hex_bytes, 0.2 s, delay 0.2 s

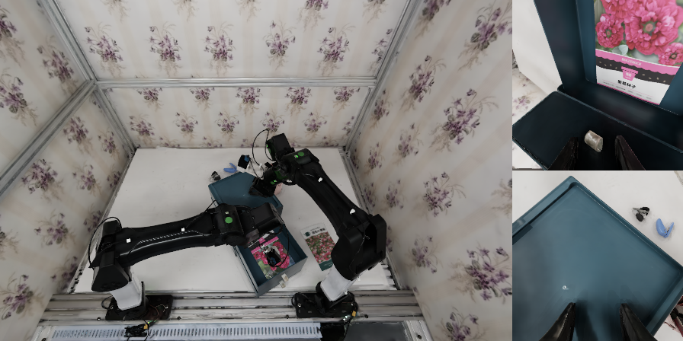R -6 633 461, -58 79 20, 32 0 95, 40. L 13 671 334, 26 82 51, -77 49 -41, 31. Camera 866, 0 76 65, 100 0 0

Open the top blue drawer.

8008008008008008008A48048057FD8057F8802AA0
